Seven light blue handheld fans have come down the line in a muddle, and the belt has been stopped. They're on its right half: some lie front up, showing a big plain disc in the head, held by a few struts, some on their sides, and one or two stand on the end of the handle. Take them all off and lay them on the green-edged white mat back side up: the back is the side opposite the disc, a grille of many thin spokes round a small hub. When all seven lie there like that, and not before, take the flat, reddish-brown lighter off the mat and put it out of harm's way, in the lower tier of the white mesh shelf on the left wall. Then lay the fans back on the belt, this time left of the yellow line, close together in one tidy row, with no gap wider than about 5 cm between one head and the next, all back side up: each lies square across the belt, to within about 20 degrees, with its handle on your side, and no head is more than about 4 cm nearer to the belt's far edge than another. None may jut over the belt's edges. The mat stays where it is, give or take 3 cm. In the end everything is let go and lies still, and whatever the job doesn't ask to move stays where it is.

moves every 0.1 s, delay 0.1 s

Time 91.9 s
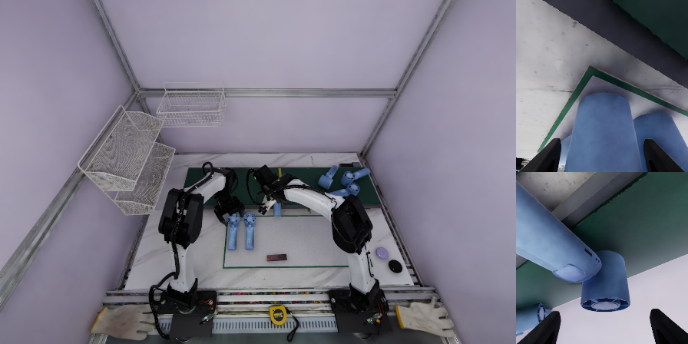C550 R524695393513579560416477549081 L476710360521595476585495553068

R497517511501496502500 L497459508
R495508505501496502500 L497451510504500498500
R496505502500497501500 L495448507503500498500
R497505500 L494464503
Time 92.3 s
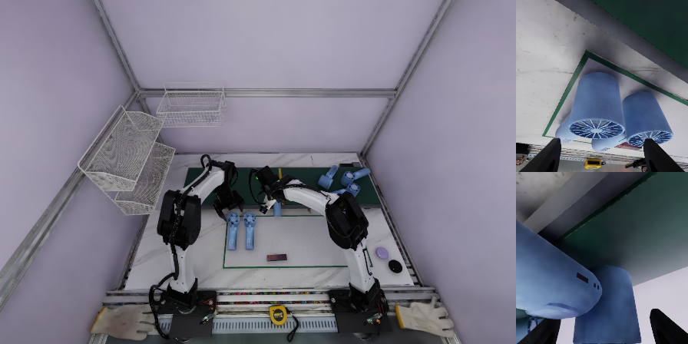C550 R524700397512578561415476548081 L476699362522595478585493552068

R498505499 L497469504506502494500
R498504500 L501471506512504489500
R498504500 L506472511518505485500
R499504500 L509477514521505482500
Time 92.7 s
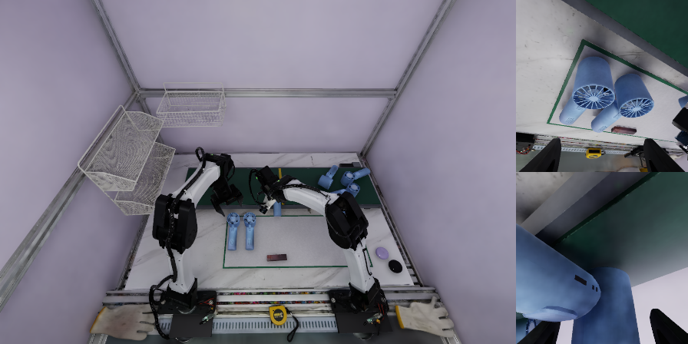C550 R524701397512578561415476547081 L476689362527595483586485549068

R500504499 L513487517523506481500
R501503499 L515494521524506481500
R502503499499500500460 L517495525526507480505
R501501500500500500460 L518493529528507479505
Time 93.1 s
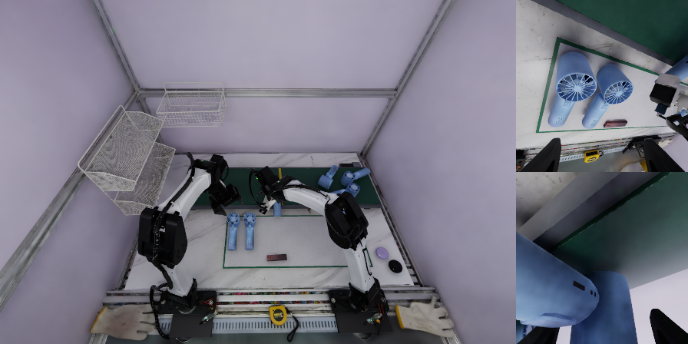C550 R523701397511579561415476546072 L478686361541591496584464541069

R501501500500500500476 L518491531529507479506
R501501499500500500488 L519489531530507479500
R501501499500500500488 L520487531531508479505
R501500500500500500488 L520485531532509480500
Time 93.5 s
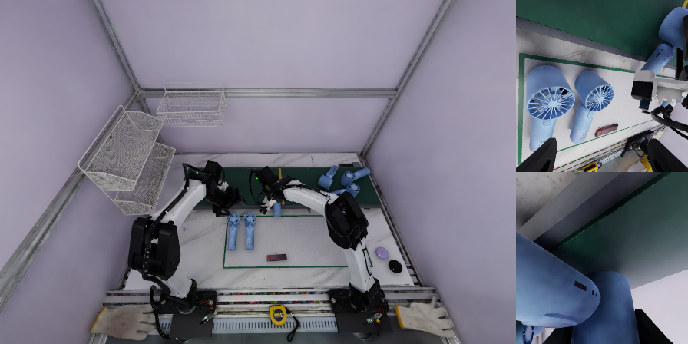C550 R523701397510579561415476546052 L482687362554584507579446530075

R500491494 L519483532533509480500
R499481489 L519481532534510480500
R498468483500500502490 L517479530533510482505
R498455477500499504490 L516477529532510483505
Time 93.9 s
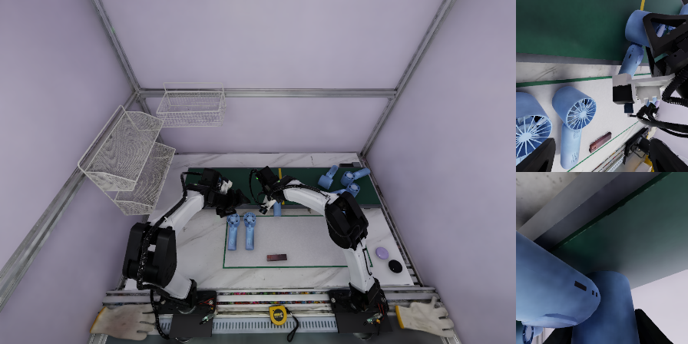C550 R524701396511579560414476546052 L487688365570569519569428510079

R497448476501499505490 L514476527530509485500
R494444479503497514490 L514476526531509485500
R494448482504496520490 L515477524533510485500
R494458486503494525490 L515477524535512485500
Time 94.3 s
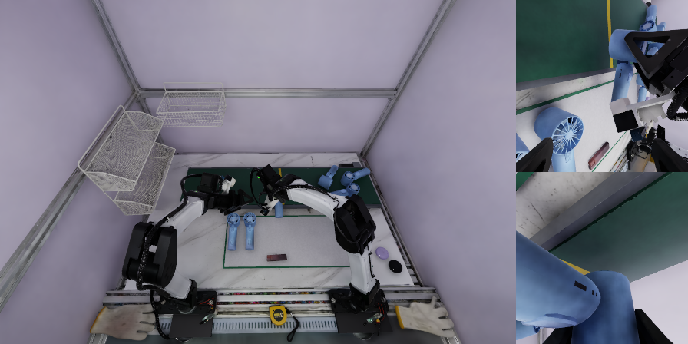C550 R524694390506581558414475545052 L491687368579556525559420490082

R491463493504493529490 L515477524536513485500
R490465500506493531490 L515479524536513485500
R487465503507492532490 L514481522536513486500
R483463504508491533490 L514480520537514486500
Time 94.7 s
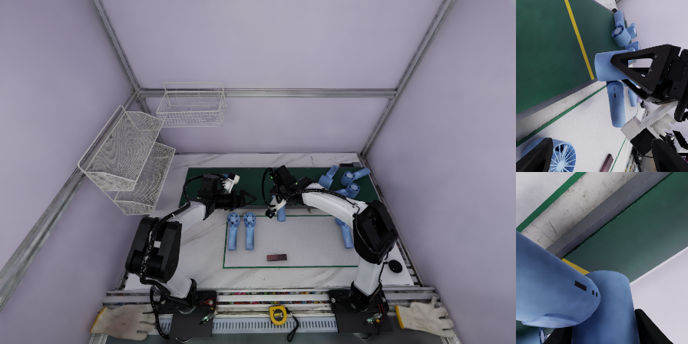C550 R526692385487583555419459543052 L495686371588540527547418467082

R481460505509490534490 L514478519538514487500
R481459506510490535490 L514477516539514487500
R480458506510490535490 L514478514539514487500
R479457506510489535490 L515478512539514487500
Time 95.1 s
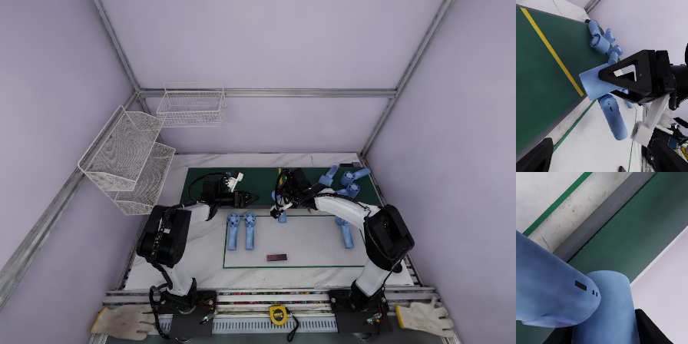C550 R527693384465578552429441539052 L499685376594523524533424443082

R479455506510489536490 L516478510539514487500
R480453505511489536490 L518476510535512489500
R480451504511490534490 L520472509531509490500
R480449504511491530490 L518471507526507492500
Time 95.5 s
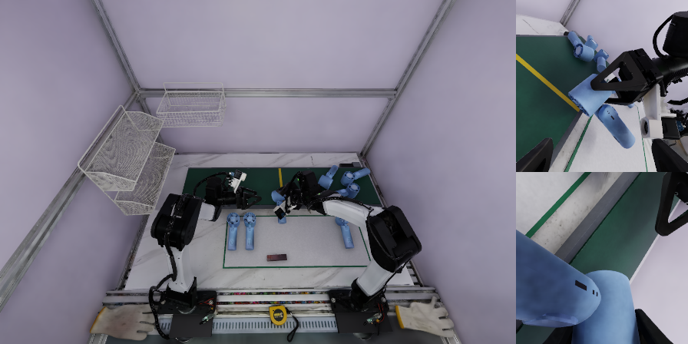C550 R527695384444567549444426536052 L503686378598510517519436425082

R480448504512490531490 L511476506520504494500
R483449503512489532490 L504482506515502495500
R486453502512488534490 L501486506512501496500
R486455501512487534490 L501489506511500497500
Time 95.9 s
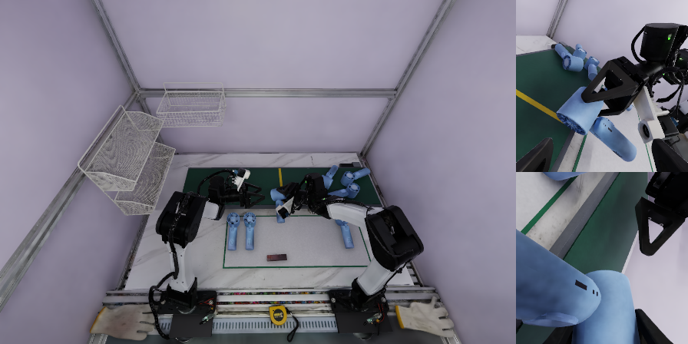C550 R526692384428551548460414532052 L507682378599504513513444418082

R486458500512486533490 L501490506510500497500
R487460497512485531490 L501490506510500497500
R490458494515484528490 L500490505509500497500
R493456493519483525490 L500491503508500498500
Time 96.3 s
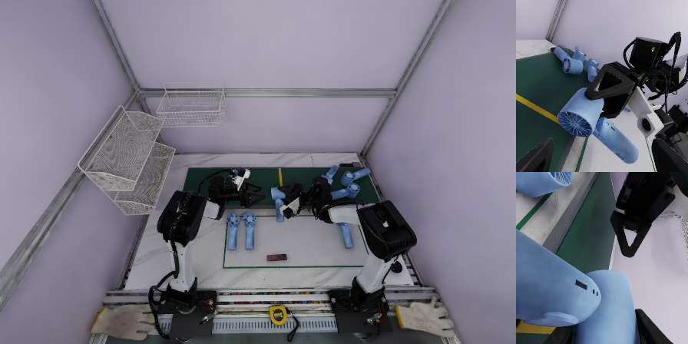C550 R525691384415530543481406527052 L507682379599503513513447416082

R493458493518486519490 L500492502506500499500
R494460492518486515490 L500494501504500499500
R495463490518486513490 L500497501
R497469492515489510490
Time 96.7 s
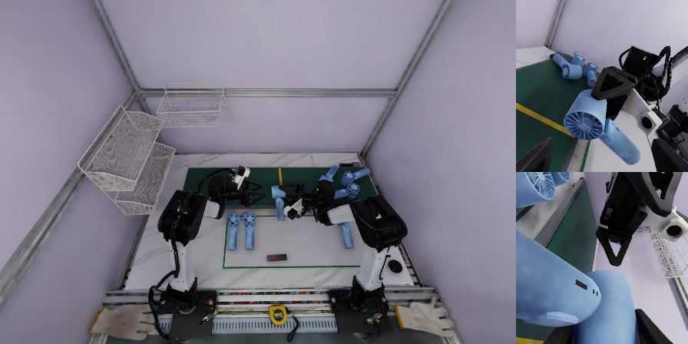C550 R525687383407512536493401515052 L507680380599501513512451413082

R497474494511493507490
R496475495508495505490
R496477496507496505490
R497480497506497504490
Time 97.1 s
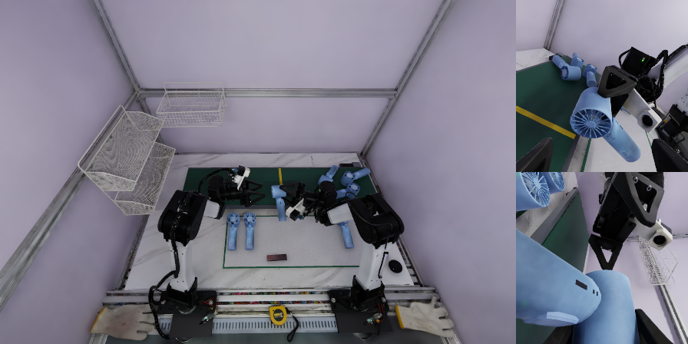C550 R525685382405506531497400508052 L507679380599500512511452413082

R497481498505497504490
R497484499504498503490
R498487500503499502490
R498489501
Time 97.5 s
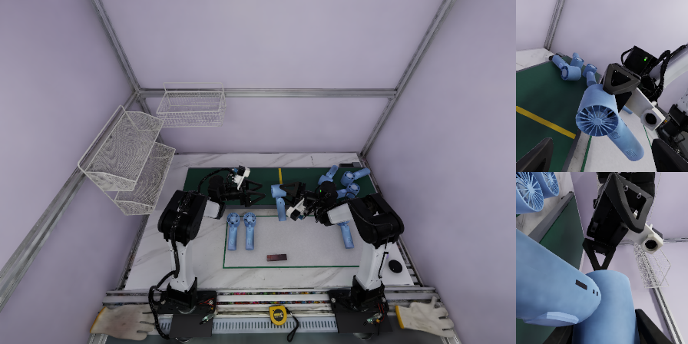C550 R525682381404503529499400506052 L507679380599500512511452413082

R498491502
R499492502
R500493502
R500495501
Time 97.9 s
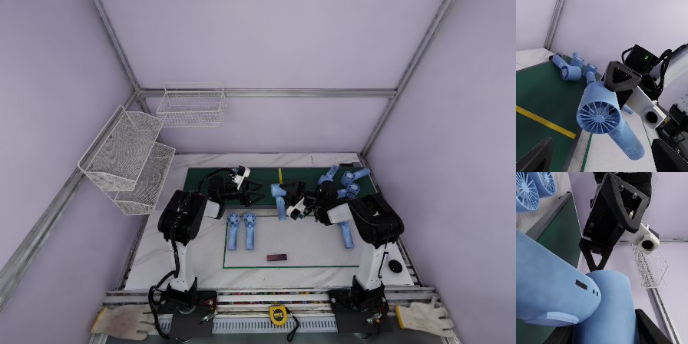C550 R525681382404502529500400505052 L507679380599500512511452413082

R500496500
R500498500
hold
hold
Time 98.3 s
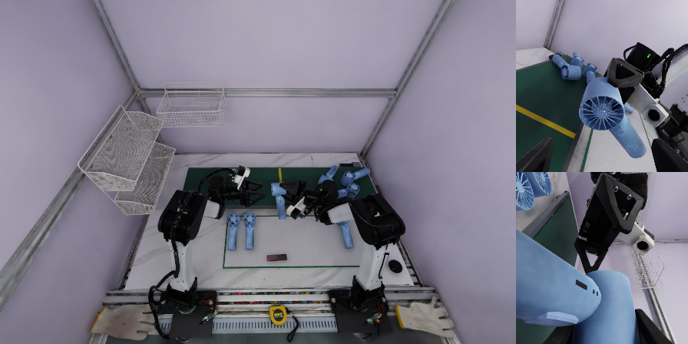C550 R525679382404501529500400504052 L507680380599501512511452413082

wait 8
L509499501500500500509
L519499502500499499509
L527499504500499499505
L528500504
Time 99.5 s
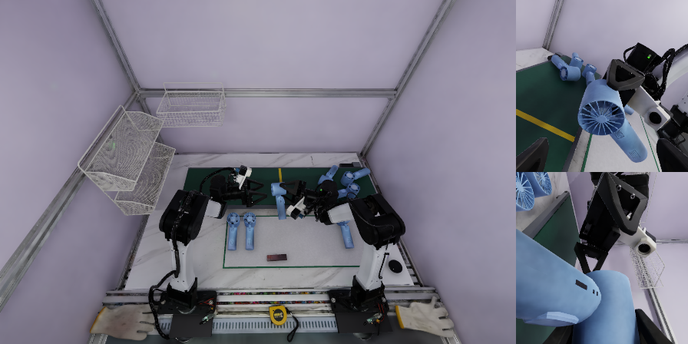C550 R525680382404501529500400504052 L510679380599500512510452413091

L523499506
L517499507500497499500
L511500506500497499500
L509501505499497500500
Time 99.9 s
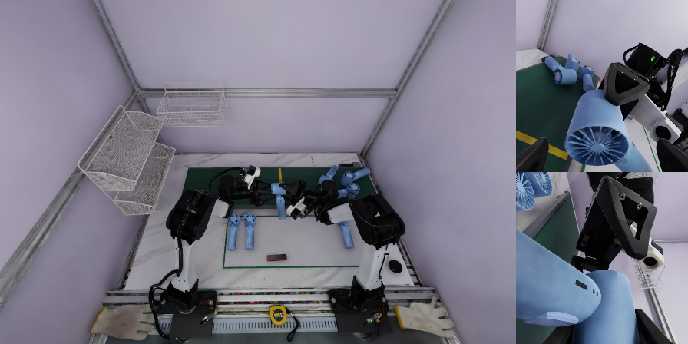C550 R525680382404501529500400504052 L518680380599500511509452413091

L509499504
L510498504
L510498503
L509500503
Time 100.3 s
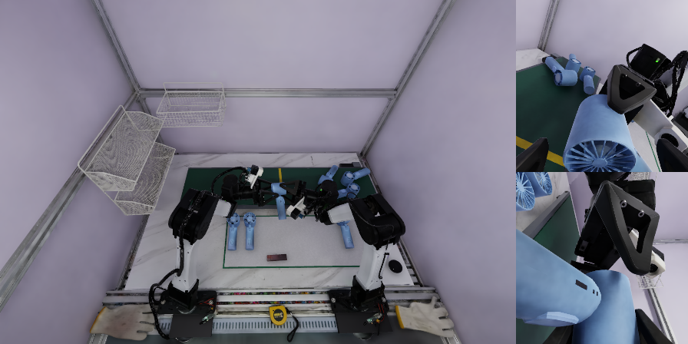C550 R525680382404501529500400504052 L521680381599500512510452413091

L507501503
L506501503
L504501502
L502500502
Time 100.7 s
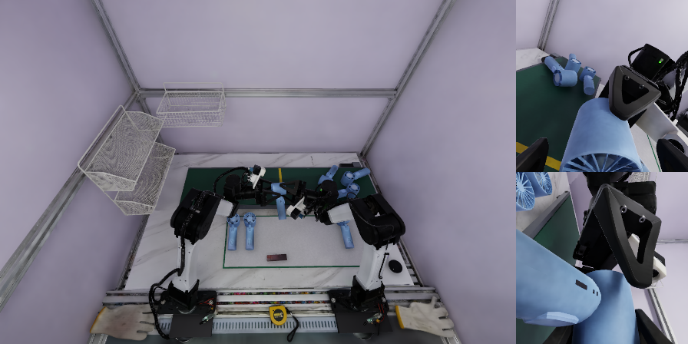C550 R525680382404501529500400504052 L523680381599500512511451413091

L502499501
L501499501
L501499501
hold
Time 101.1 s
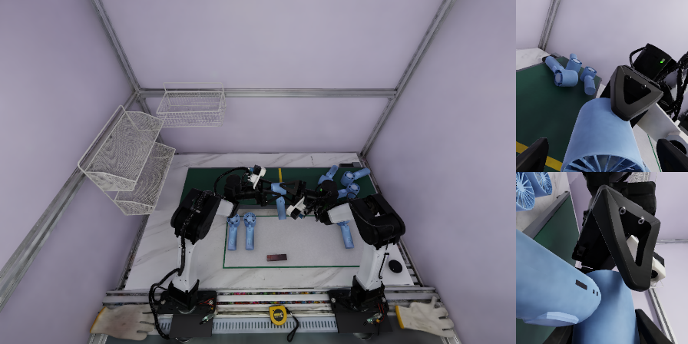C550 R525680382404501529500400504052 L523680382599500513511451414091

L501499501501499499460
L501499500501500499460
L500499500501500499467
L500498500501500499486
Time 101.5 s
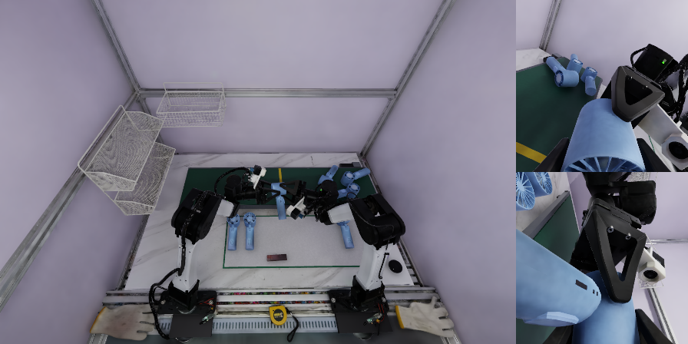C550 R525680382404501529500400504052 L523681382599500513512451414053

L500498500501500500487
L500498500501500500487
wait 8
R501500500500500500523
R501500500500500500523
